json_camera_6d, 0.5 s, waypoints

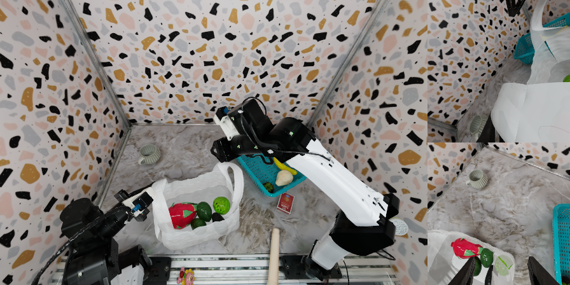R 23 17 568, -50 11 86, 80 -32 51, 60. L -184 131 528, 54 -52 66, 61 78 12, 6. Camera 794, 1 -64 -77
{"right": {"position": [0.023, 0.017, 0.568], "rotation": [-0.332, -0.940, -0.076, 0.799, -0.323, 0.508], "gripper": 0.060}, "left": {"position": [-0.184, 0.131, 0.528], "rotation": [0.583, -0.339, -0.738, 0.612, 0.781, 0.124], "gripper": 0.006}}

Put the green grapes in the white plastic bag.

{"right": {"position": [0.098, -0.001, 0.566], "rotation": [-0.460, -0.877, -0.141, 0.748, -0.468, 0.471], "gripper": 0.061}, "left": {"position": [-0.184, 0.131, 0.528], "rotation": [0.583, -0.339, -0.738, 0.611, 0.782, 0.124], "gripper": 0.000}}
